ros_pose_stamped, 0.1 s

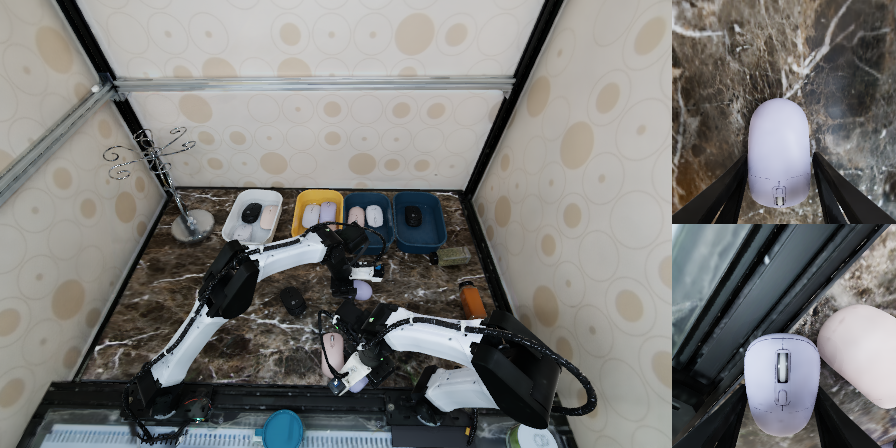R 82 -159 21, -6 8 -99, 76 65 1, 65. L 309 -126 21, -2 -30 -95, -100 3 1, 66. Camera -167 -97 858, 66 2 -75, 2 -100 0
right_pose: {position: {x: 0.0823, y: -0.1592, z: 0.0212}, orientation: {x: -0.416, y: -0.908, z: -0.025, w: 0.045}}
right_gripper: {position: 0.0652}
left_pose: {position: {x: 0.3093, y: -0.1256, z: 0.0212}, orientation: {x: 0.688, y: -0.710, z: 0.102, w: 0.110}}
left_gripper: {position: 0.0656}

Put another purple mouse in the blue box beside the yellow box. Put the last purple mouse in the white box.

right_pose: {position: {x: 0.0843, y: -0.1587, z: 0.0200}, orientation: {x: -0.412, y: -0.910, z: -0.026, w: 0.044}}
right_gripper: {position: 0.0649}
left_pose: {position: {x: 0.3102, y: -0.1264, z: 0.0159}, orientation: {x: 0.688, y: -0.710, z: 0.106, w: 0.110}}
left_gripper: {position: 0.0653}
